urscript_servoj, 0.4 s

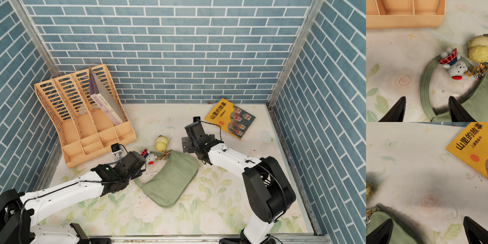R joints 32 98 63 -15 20 17, 405 -127 114, 70 2 -72, 8 -100 5, 93. L joints -44 77 45 -31 -31 -60, 274 162 110, 64 10 -76, 34 -93 17, 59. Camera -127 -59 891, 64 0 -77, 0 -100 0
servoj([0.5503, 1.7062, 1.0913, -0.2556, 0.3535, 0.3039]) # right
rq_move(0) # right
servoj([-0.7673, 1.3416, 0.7862, -0.5440, -0.5447, -1.0498]) # left
rq_move(93) # left

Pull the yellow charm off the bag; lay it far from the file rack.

servoj([0.6165, 1.9708, 1.5275, -0.6562, 0.2059, 0.3844]) # right
servoj([-0.8556, 1.4796, 0.9885, -0.8001, -0.3509, -1.2969]) # left
rq_move(114) # left
